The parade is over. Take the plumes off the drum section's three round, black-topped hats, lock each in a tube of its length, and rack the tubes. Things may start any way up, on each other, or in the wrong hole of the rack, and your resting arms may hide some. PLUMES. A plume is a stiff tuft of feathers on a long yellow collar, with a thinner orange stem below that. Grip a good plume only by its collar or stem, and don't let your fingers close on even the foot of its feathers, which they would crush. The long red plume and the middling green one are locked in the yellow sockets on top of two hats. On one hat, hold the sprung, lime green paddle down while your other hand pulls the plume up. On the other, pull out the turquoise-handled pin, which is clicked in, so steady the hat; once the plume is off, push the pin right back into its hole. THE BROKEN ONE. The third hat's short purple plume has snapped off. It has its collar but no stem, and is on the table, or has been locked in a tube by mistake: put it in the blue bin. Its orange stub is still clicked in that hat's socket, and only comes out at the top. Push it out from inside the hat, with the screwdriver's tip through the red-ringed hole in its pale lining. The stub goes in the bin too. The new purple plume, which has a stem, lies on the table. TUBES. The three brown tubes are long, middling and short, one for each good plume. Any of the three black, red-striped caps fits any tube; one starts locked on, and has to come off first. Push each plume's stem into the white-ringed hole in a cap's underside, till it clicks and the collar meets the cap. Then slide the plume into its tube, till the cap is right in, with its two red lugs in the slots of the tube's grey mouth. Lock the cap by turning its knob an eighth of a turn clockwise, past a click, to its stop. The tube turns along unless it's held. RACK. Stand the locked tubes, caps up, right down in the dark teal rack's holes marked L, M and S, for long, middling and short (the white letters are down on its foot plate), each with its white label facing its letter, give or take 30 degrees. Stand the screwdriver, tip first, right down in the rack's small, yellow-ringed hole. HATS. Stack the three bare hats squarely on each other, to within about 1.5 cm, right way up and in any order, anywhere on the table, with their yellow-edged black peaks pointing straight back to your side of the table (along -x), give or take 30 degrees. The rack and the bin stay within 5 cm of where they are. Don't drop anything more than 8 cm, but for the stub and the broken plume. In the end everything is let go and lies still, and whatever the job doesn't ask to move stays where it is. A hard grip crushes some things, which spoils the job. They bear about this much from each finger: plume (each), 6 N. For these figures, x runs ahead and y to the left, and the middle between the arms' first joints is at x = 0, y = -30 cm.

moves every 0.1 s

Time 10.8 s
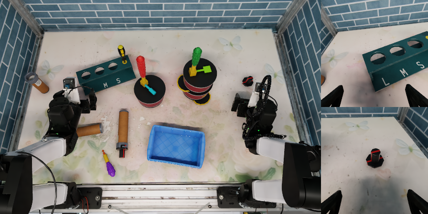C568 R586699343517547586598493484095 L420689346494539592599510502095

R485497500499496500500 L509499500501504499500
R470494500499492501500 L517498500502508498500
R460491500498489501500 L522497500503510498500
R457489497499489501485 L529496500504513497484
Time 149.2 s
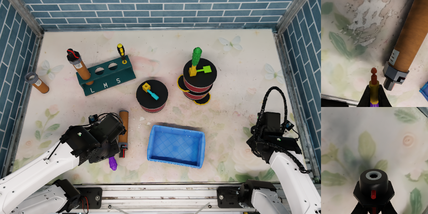C568 R593704293535592517566489426020 L453696290500599516594494533013

R489481531498473499490 L504482518512521515500
R487479533499472499490 L504483519512521516500
R486480532499472499490 L505483521512521517500
R485480530499472499490 L506483522512521517500
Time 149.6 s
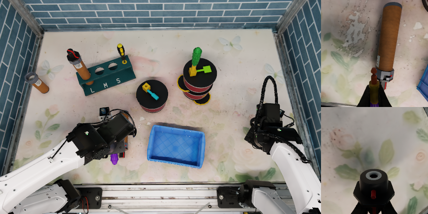C568 R590701300530593519583484446020 L457690295495596528599502512013

R484480529499472499490 L507484522513521517500
R483480528499472500490 L507485522513521517500
R482480527499472500490 L508485522514521517500
R482479525499472500490 L511485522515521517500
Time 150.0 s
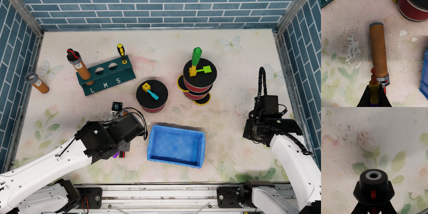C568 R586697305525595521594482471020 L461685300490592539599514492013

R481479524498471500490 L513485522516521517500
R481479522498472500490 L515485522516520517500
R481480521497472501490 L517485523517520516500
R481480518497472501490 L520485523518520515500
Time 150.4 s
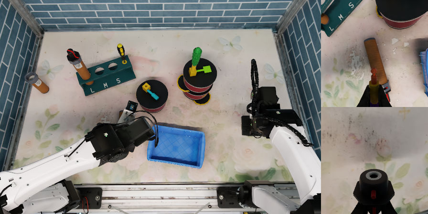C568 R582693309519596520598481498020 L466682304488585552592529474013

R481480517496472501490 L521485522519520515500
R481479516496472501490 L524485522519519514500
R481480515496472501490 L527485521520519513500
R481480513496472502490 L531485521521519513500
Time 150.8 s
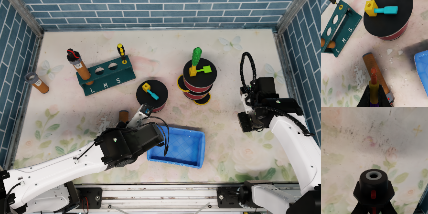C568 R577689312514598517595482525020 L474680307491576565581544461013

R481480511496472502490 L534485520521519512500
R482480511496471502490 L537486520521518512500
R482481510496471501490 L539486519521518512500
R482481509496471501490 L543485519521518512500
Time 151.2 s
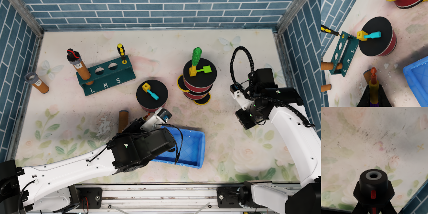C568 R574685314510599513585485550020 L484678311498564576565559452013

R483482508496472501490 L547484518521517511500
R487485507498479502490 L536485515517512507500
R487486506498480502490 L538483515517511506500
R487486506498480501490 L541480515517512505500
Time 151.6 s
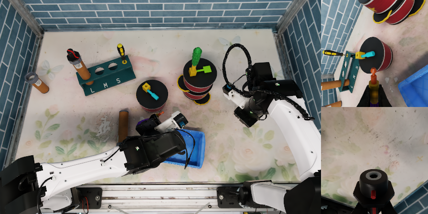C568 R571682315508599509573488568020 L495677314505555583551570450013

R487486507499482501490 L539482514515510505500
R486485507499481502490 L542483513515511505500
R486485505498480502490 L544482513516512505500
R487486506498481502490 L541483512515511504500
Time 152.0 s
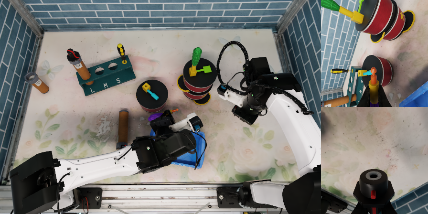C568 R569680316507600507560491580020 L507676317513548587538579451013

R486486505498480502490 L544483511515511505500
R486486504498479503490 L547482510516511506500
R487487503498481503490 L543482509514510504500
R486486503498480503490 L543484507515510505500
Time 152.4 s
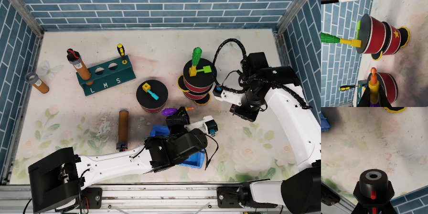C568 R567677317505600504544494589020 L519674320520541589524586455013

R485486502497479503490 L543484507515511506500
R485487502497481503490 L539485505514509505500
R485488501497482504490 L536487503513508505500
R486489499497483504490 L532487501512507504500
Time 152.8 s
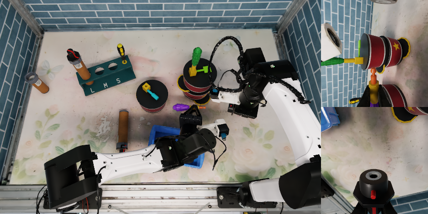C568 R564675317504600501528498596020 L529674321526535590510592462013

R486489499498485504490 L530488501511507503500
R487490500498486504490 L526489501510506502500
R489491500499490504490 L520490500508504500500
R491493501499493503490 L519490499506502498500
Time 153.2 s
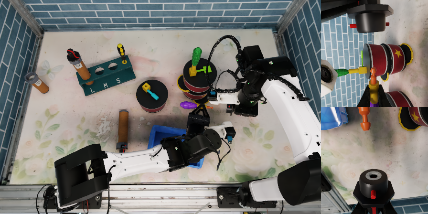C568 R563673317502600498517501598020 L535673322529531591501595467013

R492494500500496503490 L518490498505501496500
R492494501501497503490 L518490497504501495500
R492494502501498503490 L516492498503500495500
R492494502501498502490 L515492498503499495500
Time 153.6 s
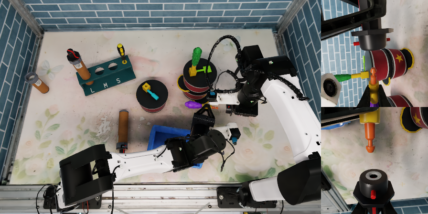C568 R562673317502600498515502599020 L539672321531529590500595469013

R494495502 L514493498502499495500
R496497501 L510495498502499496500
L506498498502498496500
L504498499502498496500
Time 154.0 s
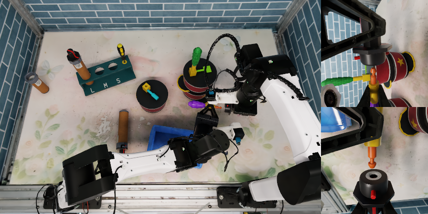C568 R561672317500600498514501599020 L541671321532529590501595469013

L503498499502498496500
L503497499502498496500
L503497499502498496500
L504497499502498496500
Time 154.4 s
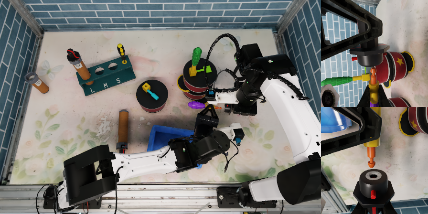C568 R561672317500600498514502599020 L541672321531528591501595470013

L503496500501499496500
L502495501501499496500
L501495501501499497500
L500497501
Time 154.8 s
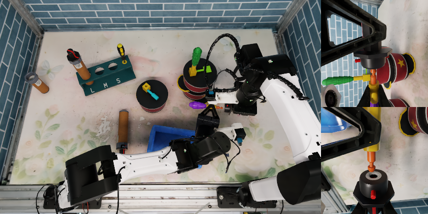C568 R561672317500600498514501599020 L542671321531526592505596471013

hold
hold
hold
hold
L501501500500498503500
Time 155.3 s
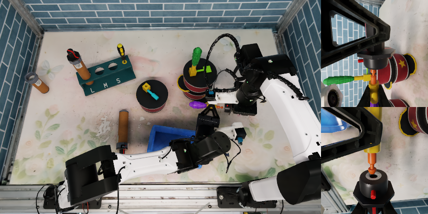C568 R561672317500600498514501599020 L542670321531525592505596472013

L503501500500495505500
L503502499500495505500
L499505498499497505500
L498507497499499504500
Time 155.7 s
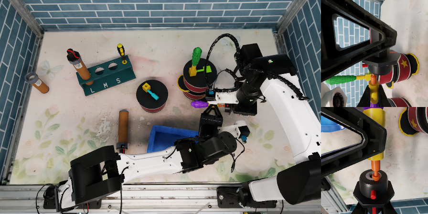C568 R561672317501600499514501599020 L543669321526525593506596473013

L498507498499500504500
L498506499499500503500
L498506499499500503500
L499505499
